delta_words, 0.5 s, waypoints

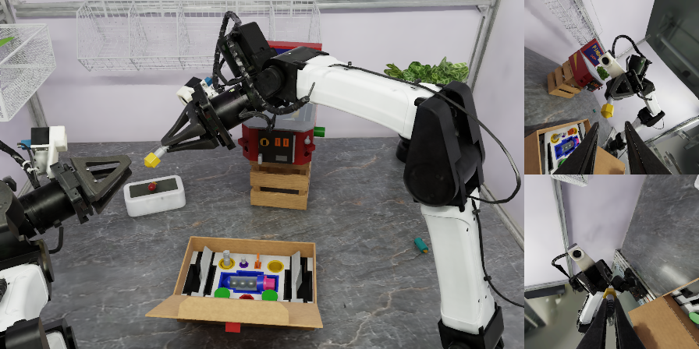R -147 376 613, -88 41 -25, 36 91 22, 11. L -214 389 557, 77 -13 62, 25 -83 -49, 32. Camera 678, 0 58 81, 100 0 0

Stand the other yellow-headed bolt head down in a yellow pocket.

R right 62 down 63 near 7 tipaway 17 tipright 17 close 11 L right 12 down 35 away 4 tipnear 8 cw 7 tipleft 21 open 1
